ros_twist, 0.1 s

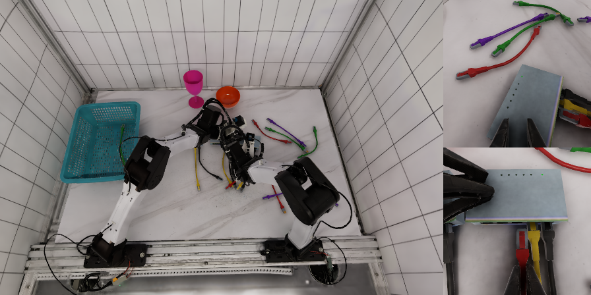R 358 -165 21, 63 -18 -75, -24 -97 3, 5. L 449 -145 37, 13 -85 -51, -99 -15 -1, 16. Camera -81 -39 915, 48 -2 -88, -3 -100 1

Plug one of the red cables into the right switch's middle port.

right_twist: {linear: {x: 0.000, y: 0.000, z: 0.000}, angular: {x: 0.00, y: 0.00, z: 0.00}}
right_gripper: {position: 0.000}
left_twist: {linear: {x: 0.000, y: 0.000, z: 0.000}, angular: {x: 0.00, y: 0.00, z: 0.00}}
left_gripper: {position: 0.016}
